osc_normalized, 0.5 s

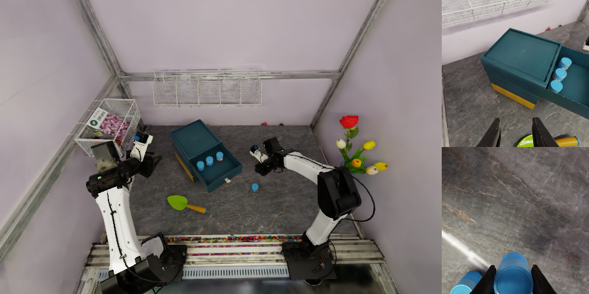R 376 -149 76, 32 26 -91, 61 -79 -1, 32. L 281 306 331, 75 -42 -51, -48 -88 1, 34. Camera -126 70 891, 62 -2 -78, -2 -100 1

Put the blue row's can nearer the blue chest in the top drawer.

[-0.064, 0.388, 0.795, -0.006, -0.025, -0.113, 0.41, 0.000, 0.000, 0.000, 0.000, 0.000, 0.000, 0.24]
